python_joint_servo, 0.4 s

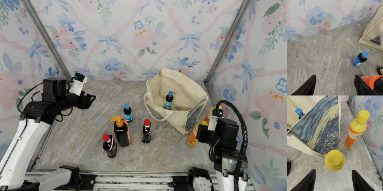R joints -11 35 58 -63 0 0, 187 -341 258, 75 -14 -65, -19 -98 -1, 58. L joints -8 66 80 -50 10 8, 323 226 326, 75 -29 -59, -37 -93 -2, 65. Camera -112 -52 856, 64 1 -77, 1 -100 0
right.servo_j([-0.185, 0.605, 1.007, -1.100, -0.005, 0.007])
right.gripper.move(0.058)
left.servo_j([-0.143, 1.147, 1.391, -0.872, 0.172, 0.142])
left.gripper.move(0.065)

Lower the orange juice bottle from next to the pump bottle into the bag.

right.servo_j([-0.201, 0.600, 1.004, -1.089, -0.023, -0.005])
right.gripper.move(0.059)
